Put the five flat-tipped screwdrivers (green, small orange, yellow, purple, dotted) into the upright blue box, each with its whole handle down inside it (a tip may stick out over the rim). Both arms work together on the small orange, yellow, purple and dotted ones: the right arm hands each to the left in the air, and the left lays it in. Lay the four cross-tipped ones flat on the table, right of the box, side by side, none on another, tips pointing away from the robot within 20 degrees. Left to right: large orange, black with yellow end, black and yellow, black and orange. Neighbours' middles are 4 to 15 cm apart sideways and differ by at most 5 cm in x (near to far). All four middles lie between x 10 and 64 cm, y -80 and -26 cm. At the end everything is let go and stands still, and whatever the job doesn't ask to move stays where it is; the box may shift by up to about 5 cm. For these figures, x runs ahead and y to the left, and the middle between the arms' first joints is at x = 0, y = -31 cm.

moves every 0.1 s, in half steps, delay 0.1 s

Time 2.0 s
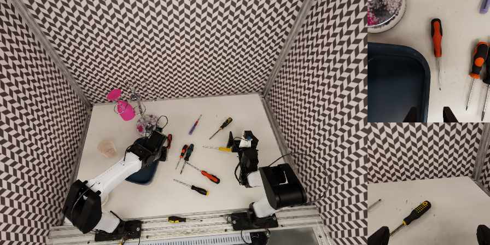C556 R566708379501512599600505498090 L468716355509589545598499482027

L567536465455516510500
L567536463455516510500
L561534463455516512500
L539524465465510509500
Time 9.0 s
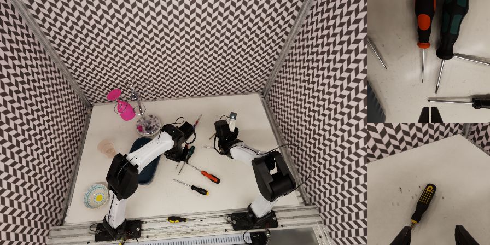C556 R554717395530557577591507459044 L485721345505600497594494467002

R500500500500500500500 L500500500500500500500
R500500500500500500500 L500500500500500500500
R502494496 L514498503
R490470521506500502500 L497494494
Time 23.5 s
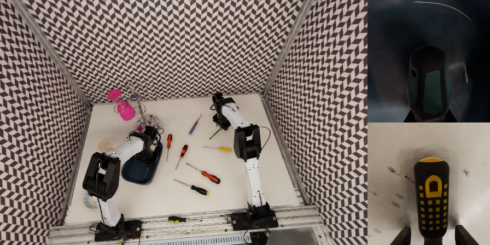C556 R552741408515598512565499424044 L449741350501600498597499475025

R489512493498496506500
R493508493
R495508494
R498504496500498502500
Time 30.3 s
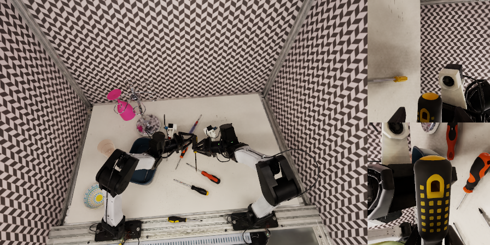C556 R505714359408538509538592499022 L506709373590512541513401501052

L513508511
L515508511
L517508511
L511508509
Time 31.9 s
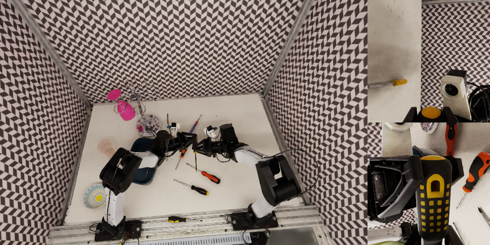C556 R506714359408539509539592499022 L510711374590514541514401502027

L500500500498500500473
L498500500498500500473
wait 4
R498498502500500502520
R498498502500500500520
R498498502500500500517
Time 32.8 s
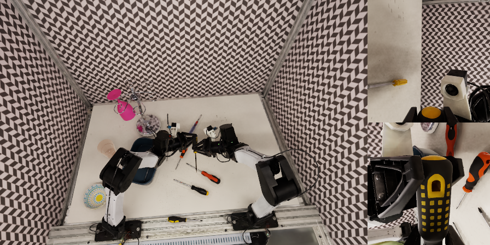C556 R505714359408538510538592500040 L509712374590515541515401505027

L500492500
L502490502506500498490
L502488502506500498490
R512496499 L502488502506500498490
R526490496 L500490502506500498490
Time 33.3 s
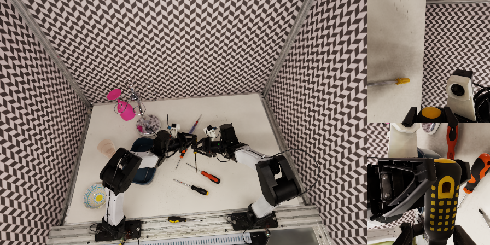C556 R505714359408538509538592500040 L509712374590516541515401506027

R543482493 L486488495506500498490
R553474492 L473486488506500498490
R557470489500496502508 L456490478505504512490
R555472484498494502508 L440488471502508526490
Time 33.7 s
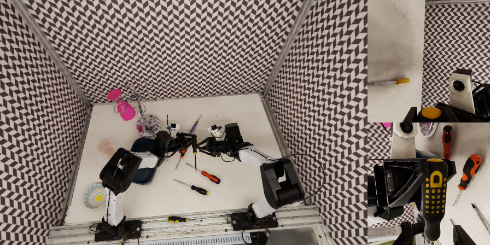C556 R513711360409539512539592499044 L507713373589517541516401505027

R550474482498492504500 L434482469503512538490
R546476478498492504500 L435492461500516546490
R528482478496492504500 L438518453494518554490
R512486479496492504500 L438534451489518557490
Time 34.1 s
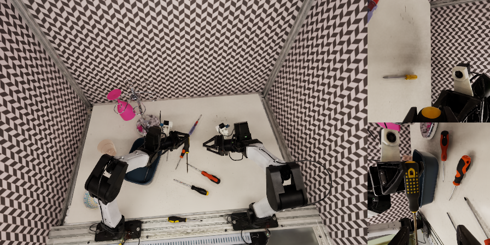C556 R521709359409539512539592500048 L497707371586531540534406500027

R501488484496494504500 L436532451489518559490
R499490488498496504500 L432526450491518559490
R499488492 L428520452493518560490
R499488492 L424522452495516560490
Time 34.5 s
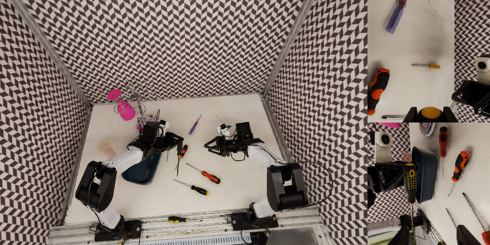C556 R521709358409539510539592499048 L489709368578553534557418498027

R498490494 L422522449495516560490
R498494496 L420522447495516560490
L418518453495516560490
L415516457497514560490
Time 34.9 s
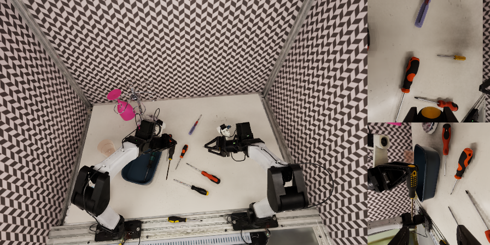C556 R521708357408538508538592500048 L480712364563572530576436492027

L413516465499514560490
L412516469501514560490
L412516477501514560490
L413516485503514558490
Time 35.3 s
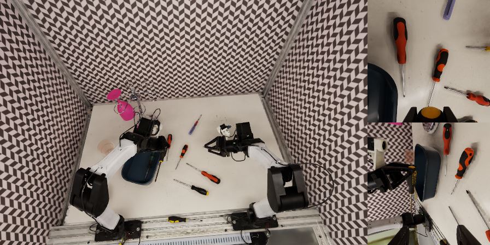C556 R521707357408538508538593500048 L470714362543585529590459485027

L412518493503514558490
L414522497503514558490
L416526501503512560490
L417530503503512560490
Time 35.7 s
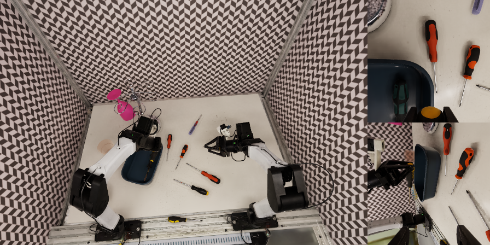C556 R521707357408538508538593500048 L460715364523592533596484477027

L436530499498508546490
L440526497497508542490
L444524497497508538490
L446524498497506538490
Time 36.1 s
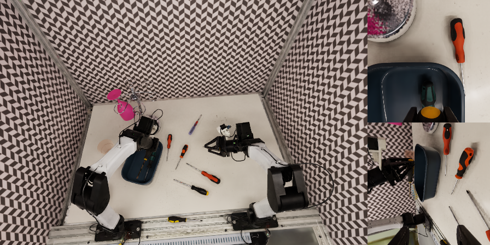C556 R521707357408538508538593499048 L453718366507593536596504473027

L454524494495504532490
L458524493496504528490
L462524493496504526490
L463526491496504524490
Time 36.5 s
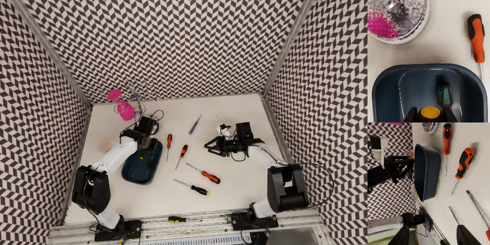C556 R521707357408538509538593499048 L449718367498592539595514471027

L463530489494502524490
L463532487494502524490
L463530487494502524490
L469528485492500519490
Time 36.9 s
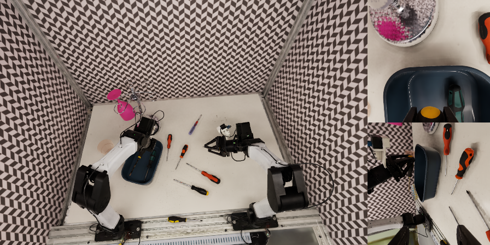C556 R521707357408538509538593500048 L446719369491590542592523469027

L475526484491500513490
L479524484491500511490
L481524482489498509490
L482524480489498509490
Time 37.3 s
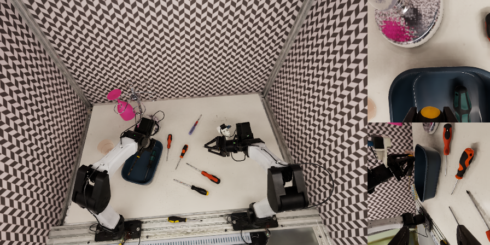C556 R521707357408538509538593500048 L445719369489590543591526469027

L482526478489498509490
L484522479489498507490
L487516483492498505490
L493508489494500503490
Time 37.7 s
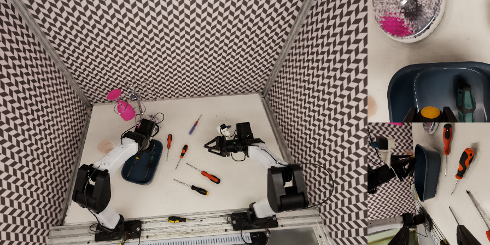C556 R521707357408538509538593500048 L443722368486591540591528469027

L497504494
L498502496
hold
hold
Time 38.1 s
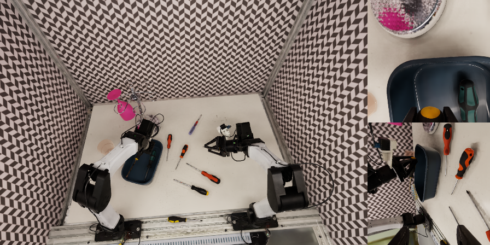C556 R521707357408538509538593500048 L442723367485591538591528468027

hold
hold
R481506512501504488500 L495520508
R462510523504508474500 L491542513
R447514536505512462500 L486564519
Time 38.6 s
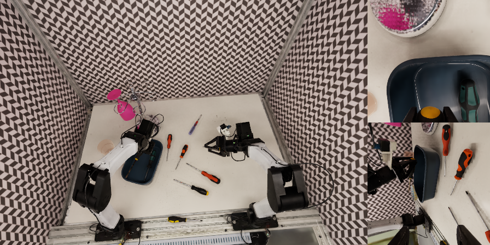C556 R519708358409541510541591499048 L441725367485591537590528468027

R438518541508514456500 L486572525
R444526550506520452500 L491562531506502495490
R450542550502524448500 L497550536511504493490
R452554550498526446500 L505534535513504493490
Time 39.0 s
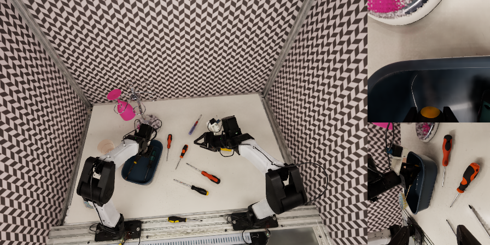C556 R507705363419556516557582506048 L437737367482593533590529467027

R456558549497526444500 L509528537513504491490
R458558547499526444500 L515512537515502491490
R460556545499526444500 L515502533515502489490
R463558541499526442500 L516498523511502491490
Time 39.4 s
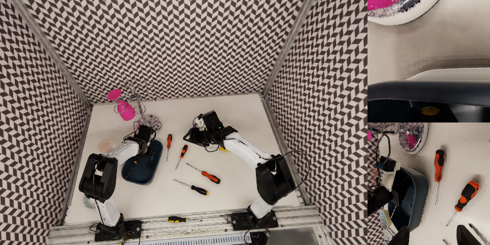C556 R496707370435572524575567503048 L436740370483592536590529467027

R465558541499524440500 L513498513507502493490
R467558537499524440500 L511498511504502494514
R469560536499522438500 L509500509504502494509
R473562532499522438500 L507500507502500496508
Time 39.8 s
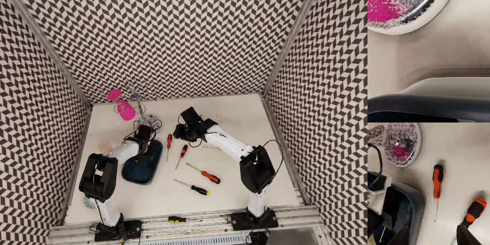C556 R486709376451582530586551500048 L437740371484591538590529467032

R475564530499522436500 L506500502
R484564523497520438500 L506486497
R492562519495518439500 L511468493
R516558503494514451500 L513446487
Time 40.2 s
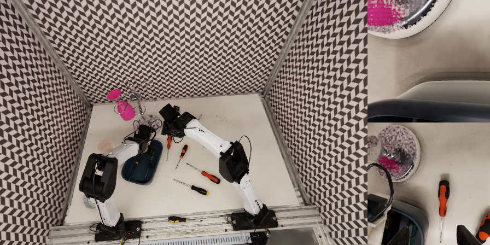C556 R473710384473589536595530495048 L438740371486591538590528467036

R537556493491512461500 L513424483
R550554482489510467500 L510402479504496496500
R535542491494508475500 L502392478505492492500
R522538498495506482500 L484402471503484490514
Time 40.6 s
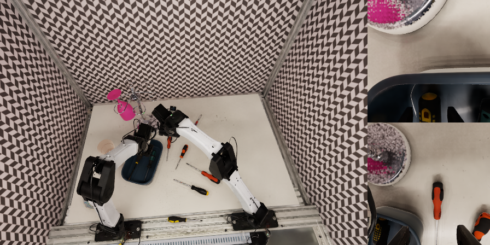C556 R475712383483592535597521492048 L438734369486592537590527467036

R518542497497504484500 L471414464499480488514
R514538497497504486500 L455430456495478486508
R510528497497502490500 L445436457495476484500
R504518496498500494500 L443442457497476484500
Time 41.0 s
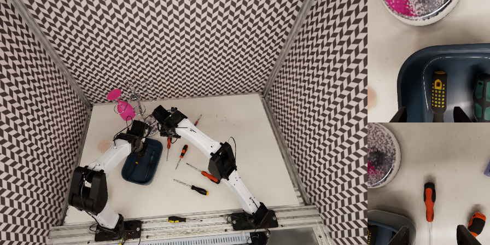C556 R478716383490593534598514490048 L433723364488593535595521476049

R500508496 L447446456499478482500
R496498498 L450454450499478482500
R496496498 L448462444497478482500
L449476436495480484500
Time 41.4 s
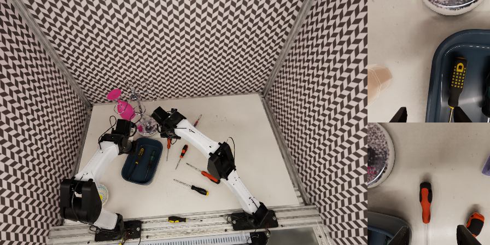C556 R478718383491594534599513490048 L423716359491593534598514488049

L453484436495480484500
L472488450497486488500
L479488456499490488500
L483488460499492488500
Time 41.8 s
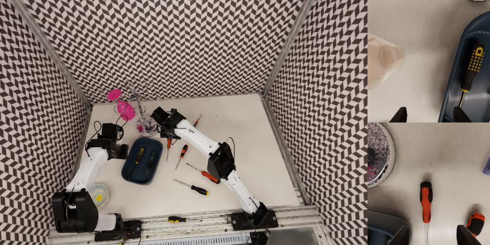C556 R478718383491594534599513490048 L416715353494594532600507498049

L479490458499490488500
L481488462501492492500
L488490469501494492500
L492490471500496494500
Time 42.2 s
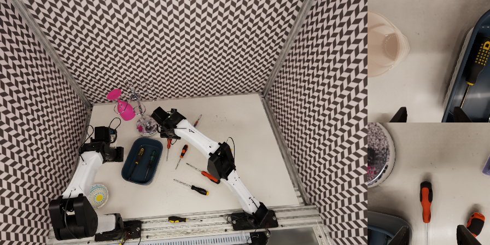C556 R478718383491594534599513490048 L412715349496595532600503504049

L492490475500498494500
L494490473500498496500
L494490475500498496500
L494490475500498496500
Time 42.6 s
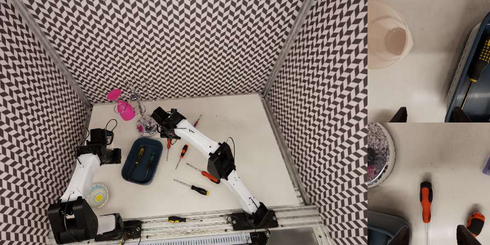C556 R478718383491594534599513490048 L410715346498595532600500507049

L496490480
L499490482
L505490484
L505490486
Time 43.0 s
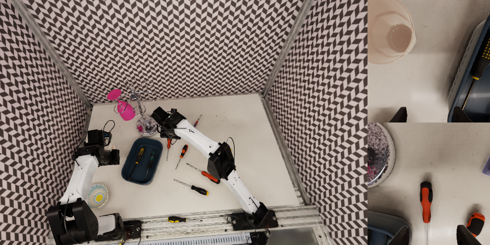C556 R478718383491594534599513490048 L409715345498595532600499508049

L505490486
L505490486
L503492488
L503496492
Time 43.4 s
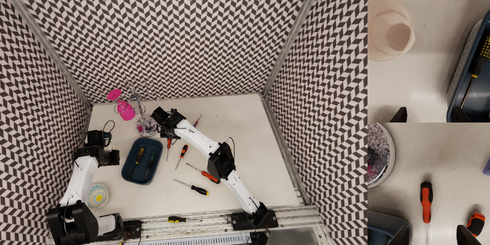C556 R478718383491594534599513490048 L409713344498594533600499507049

L500500496
hold
hold
hold
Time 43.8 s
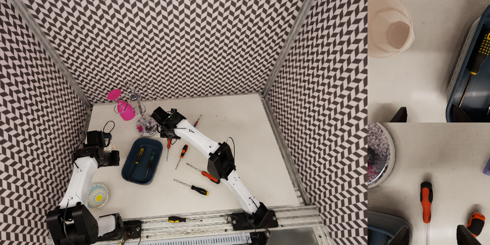C556 R478718383491594534599513490048 L409713344499595532600499507049

hold
R498514506500500506493
R493530511499500510493
R486548519501500514500
R475548530506500523500
R473540540508500525500
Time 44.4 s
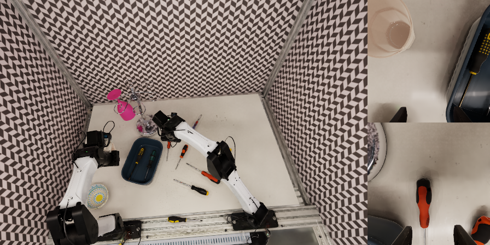C556 R477729382490595530599513490042 L409713344499595532600499507049

R472528546510502525500
R472512546512502523500
R477518538509500517500
R484524527503500508500
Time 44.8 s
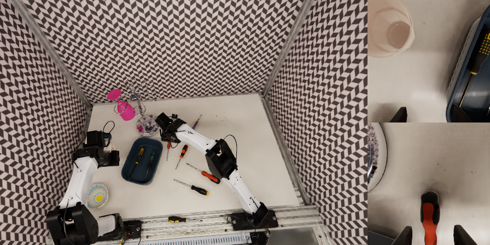C556 R474734386482592533597523490042 L409713344499595532600499507049

R486524523503500506500
R490532521
R492538519
R497546518
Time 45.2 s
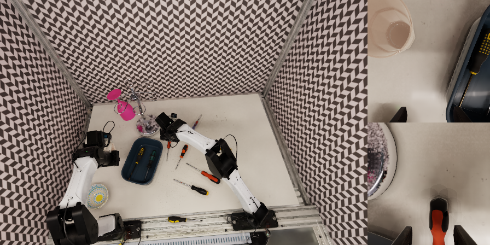C556 R472733388478591536596526491042 L409713344499595532600499507049

R499546518
R499544518
R499536518
R497528516
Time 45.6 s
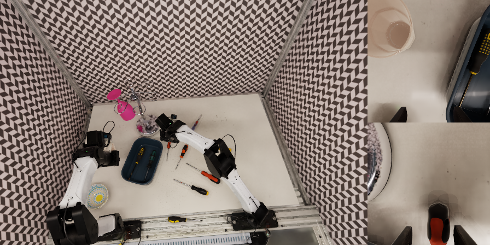C556 R472737388479591535596526490042 L409713344499595532600499507049

R497522514
R497520514
R499520514
R499520514
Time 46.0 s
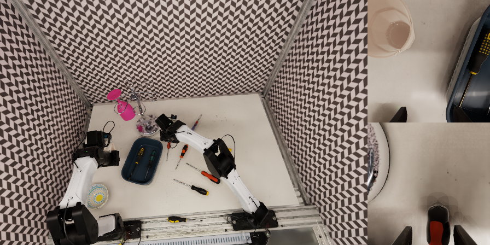C556 R472738389479591535596526490042 L409713344499595532600499507049

R501518510
R502512506
R500504502
hold
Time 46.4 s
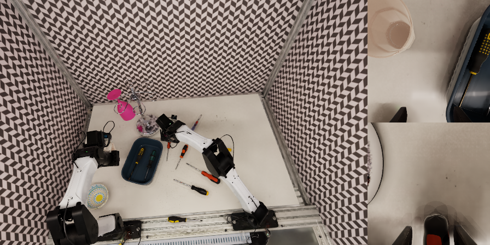C556 R472740390479591535596526490042 L409713344499595532600499507049

hold
hold
R500500500498500500460
R500500500498500500460
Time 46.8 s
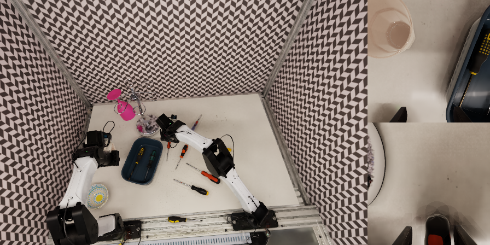C556 R472740390479591535596526490024 L409713344499595532600499507049

R500500498498500498477
R504504496498500498477
R504504496498500498477
R504486498 L526500506499500486493
